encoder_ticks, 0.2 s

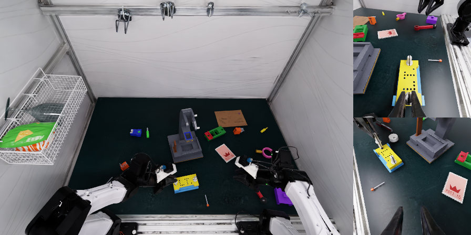R joints -9 51 31 -49 -47 -63, 190 -210 121, 35 68 -64, 89 -46 -1, 25. L joints -33 71 17 18 41 25, 186 58 87, 16 -88 -45, -98 -19 1, 11. Camera -121 56 877, 64 -1 -77, -1 -100 1
1942,2629,2400,1486,1512,1333,25,1678,2854,2240,2256,2513,2336,11

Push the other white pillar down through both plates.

1942,2629,2400,1486,1512,1333,26,1679,2865,2235,2272,2519,2341,5
